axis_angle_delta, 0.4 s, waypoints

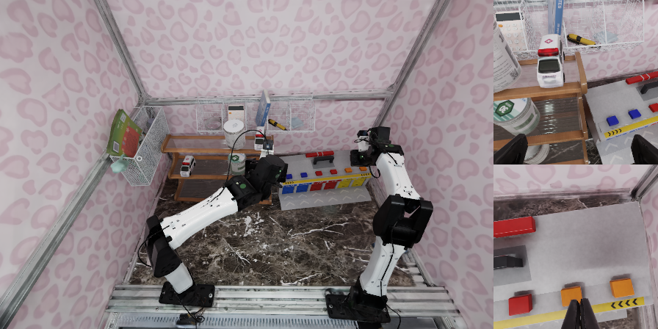R 529 -377 206, 60 1 -80, 2 -100 0, 0. L 377 17 342, 93 -10 -37, -12 -99 -2, 88. Camera -133 25 898, 66 9 -74, 8 -100 -5

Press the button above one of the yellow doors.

right position: 0.8 0.5 -3.0; rotation: 0.04 1.00 0.07 2.9
left position: 4.8 2.8 3.3; rotation: -0.05 -0.59 0.81 5.9; gripper: 8.9
